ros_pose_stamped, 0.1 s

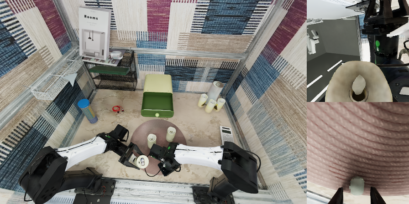R 103 -74 22, -1 -2 -100, 58 -81 1, 38. L 90 69 164, -43 -90 -7, 89 -44 13, 52. Camera -99 6 817, 66 3 -75, 7 -100 1
right_pose: {position: {x: 0.1033, y: -0.0737, z: 0.0223}, orientation: {x: 0.952, y: 0.306, z: -0.008, w: 0.010}}
right_gripper: {position: 0.0378}
left_pose: {position: {x: 0.0902, y: 0.0694, z: 0.1639}, orientation: {x: 0.643, y: 0.348, z: -0.554, w: 0.399}}
left_gripper: {position: 0.0519}

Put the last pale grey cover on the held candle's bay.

right_pose: {position: {x: 0.1056, y: -0.0725, z: 0.0203}, orientation: {x: 0.953, y: 0.303, z: -0.005, w: 0.004}}
right_gripper: {position: 0.0383}
left_pose: {position: {x: 0.0902, y: 0.0694, z: 0.1640}, orientation: {x: 0.643, y: 0.348, z: -0.554, w: 0.399}}
left_gripper: {position: 0.0113}
